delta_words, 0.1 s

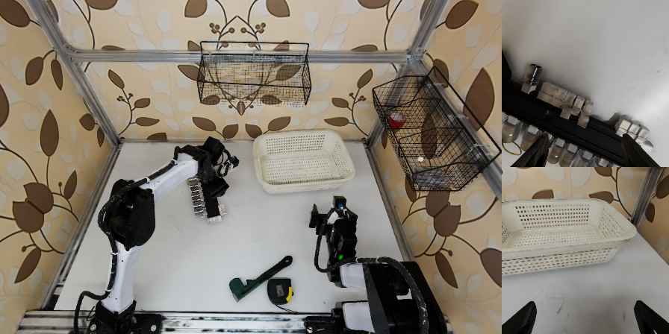R 254 782 449, 9 27 96, 100 -1 -9, 92. L -135 813 562, 11 96 25, 62 13 -77, 67. Camera 889, -1 78 63, 100 1 0

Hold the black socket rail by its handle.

L right 32 down 3 near 49 tipnear 11 cw 15 tipleft 11 close 1
